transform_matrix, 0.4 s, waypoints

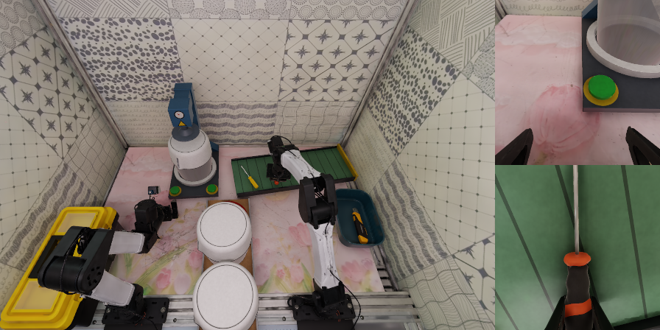R 496 -200 43, 22 -3 -97, -13 -99 0, 24. L 370 288 57, 87 6 -49, 7 -100 0, 92. Camera -110 -44 889, 63 -2 -77, -2 -100 1
right matrix: 0.966 -0.129 0.224 0.496 -0.125 -0.992 -0.034 -0.200 0.227 0.004 -0.974 0.043; gripper: 0.024
left matrix: 0.487 0.072 0.871 0.370 0.032 -0.997 0.064 0.288 0.873 -0.003 -0.488 0.057; gripper: 0.092

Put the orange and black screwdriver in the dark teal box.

right matrix: 0.976 -0.082 0.203 0.486 -0.077 -0.997 -0.030 -0.205 0.204 0.014 -0.979 0.068; gripper: 0.000
left matrix: 0.486 0.072 0.871 0.370 0.032 -0.997 0.065 0.288 0.873 -0.003 -0.487 0.057
